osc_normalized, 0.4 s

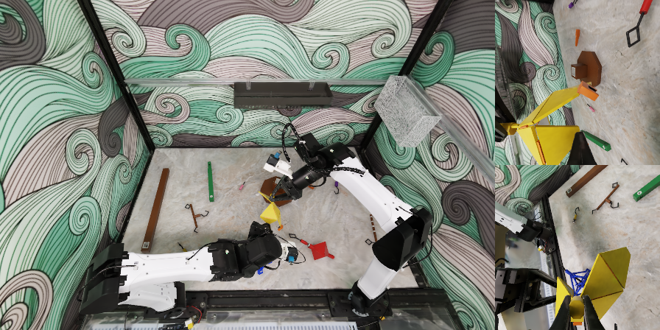R 256 -15 267, -18 74 -65, 81 -26 -52, 12. L 189 6 201, 81 -38 -46, -42 18 -89, 0. Camera -135 75 876, 65 -1 -76, -1 -100 1

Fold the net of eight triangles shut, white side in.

[0.002, -0.003, -0.003, -0.001, -0.005, -0.013, 1.00, -0.060, 0.013, -0.002, -0.001, -0.001, -0.008, 1.00]
